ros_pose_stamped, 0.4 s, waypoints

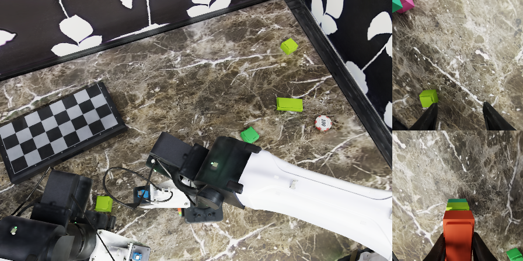R 251 -58 109, 7 16 -98, 96 -27 2, 31. L 241 126 94, 1 -19 -98, -84 54 -11, 56. Camera 132 -15 763, 36 -14 -92, -35 -94 0
right_pose: {position: {x: 0.2511, y: -0.0584, z: 0.1090}, orientation: {x: -0.795, y: -0.601, z: -0.076, w: 0.043}}
right_gripper: {position: 0.0306}
left_pose: {position: {x: 0.2407, y: 0.1262, z: 0.0935}, orientation: {x: 0.473, y: -0.876, z: 0.086, w: 0.042}}
left_gripper: {position: 0.0557}

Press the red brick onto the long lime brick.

right_pose: {position: {x: 0.2511, y: -0.0584, z: 0.1068}, orientation: {x: -0.795, y: -0.601, z: -0.066, w: 0.044}}
right_gripper: {position: 0.0000}
left_pose: {position: {x: 0.2406, y: 0.1260, z: 0.0937}, orientation: {x: 0.475, y: -0.875, z: 0.087, w: 0.040}}
left_gripper: {position: 0.0552}
